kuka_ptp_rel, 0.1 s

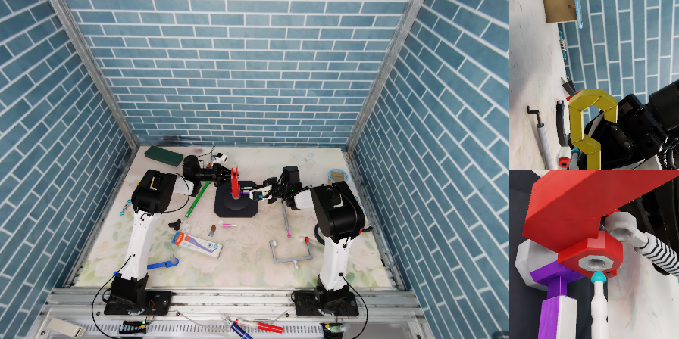R joints 15 112 53 26 -45 -80, 412 -72 86, 39 84 -38, 65 5 76, 7. L joints -14 145 86 62 77 -87, 470 17 99, -2 -100 1, -9 1 100, 12. Camera -151 -63 861, 65 -1 -76, 0 -100 1

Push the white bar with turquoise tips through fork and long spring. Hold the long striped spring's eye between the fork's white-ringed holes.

R: GRIP(0.0)
L: PTP_REL {A1 -0.02, A2 -0.02, A3 -0.13, A4 0.06, A5 0.25, A6 0.12}
L: GRIP(0.2)
